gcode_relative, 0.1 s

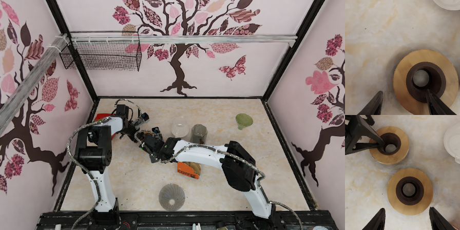R 290 118 94, 55 15 -82, 29 -96 2, 60. L 426 232 44, 32 -40 -86, -77 -64 1, 59. Camera -152 57 885, 65 0 -76, 0 -100 0

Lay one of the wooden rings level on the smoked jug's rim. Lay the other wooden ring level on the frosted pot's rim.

T1 G91 G1 X1.2 Y4.6 Z-7.4 A-0.1 B0.4 C0.3 S59.6
T2 G91 G1 X0.0 Y0.0 Z0.0 A0.0 B0.0 C0.0 S58.3
